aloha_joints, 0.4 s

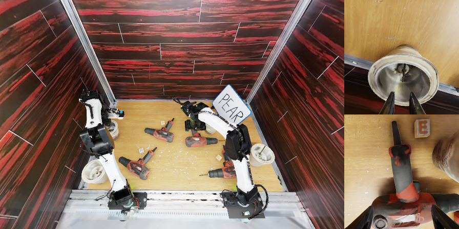R joints 34 124 111 -71 12 33, 383 -82 105, 19 -11 -98, 0 -99 11, 78. L joints 22 123 121 -81 0 97, 404 472 150, 9 6 -99, -96 -27 -10, 18. Camera -134 62 897, 63 0 -78, 0 -100 -1
[0.385, 2.154, 2.114, -1.415, 0.006, 1.690, 0.19, 0.587, 2.161, 1.943, -1.242, 0.206, 0.580, 0.82]

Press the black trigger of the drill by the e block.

[0.396, 2.153, 2.098, -1.407, 0.002, 1.702, 0.19, 0.580, 2.189, 1.917, -1.225, 0.229, 0.561, 0.83]
